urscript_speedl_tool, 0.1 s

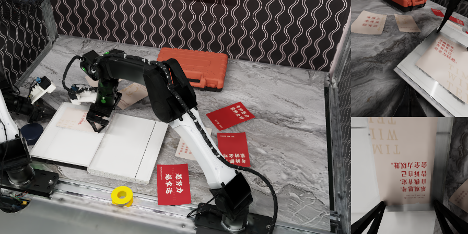R -236 881 901, -24 97 6, 23 0 97, 92. L -406 913 959, 79 56 23, 40 -20 -89, 0. Camera 938, 0 70 72, 100 0 0

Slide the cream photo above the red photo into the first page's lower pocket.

speedl(in_tool([0.014, -0.001, -0.107, 0.00, 0.30, 0.13]), a=5) # right
rq_move(1) # right
speedl(in_tool([0.000, 0.000, 0.000, 0.00, 0.00, 0.00]), a=5) # left
rq_move(255) # left
